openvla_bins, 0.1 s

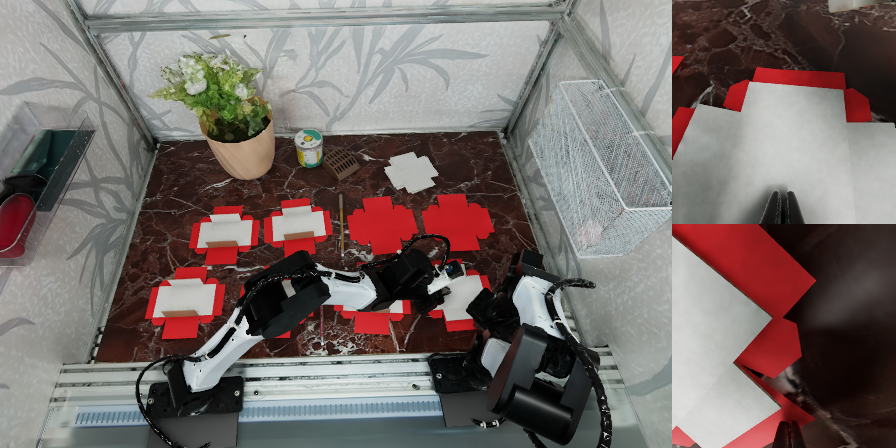R 330 233 894, -14 50 85, 68 67 -29, 0. L 269 165 942, 83 15 54, 20 82 -54, 2. Camera 903, -2 -54 -84

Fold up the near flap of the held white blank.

128 128 128 128 128 128 0 128 128 128 128 128 128 6
